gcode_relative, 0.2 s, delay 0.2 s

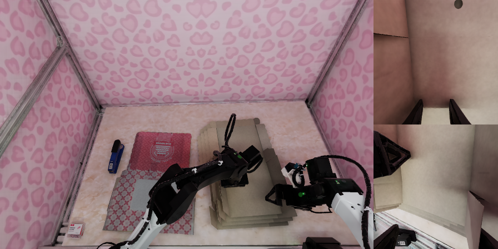R 181 -230 99, 23 48 -85, 0 -87 -49, 89. L 290 -90 26, 20 -8 -98, 1 -100 8, 32. Camera -100 65 897, 63 2 -78, -3 -100 -5

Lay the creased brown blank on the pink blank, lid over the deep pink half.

T1 G91 G1 X1.9 Y-10.7 Z3.4 A0.0 B-0.4 C0.6 S89.0
T2 G91 G1 X-0.9 Y-0.3 Z3.0 A0.6 B0.6 C0.0 S31.4
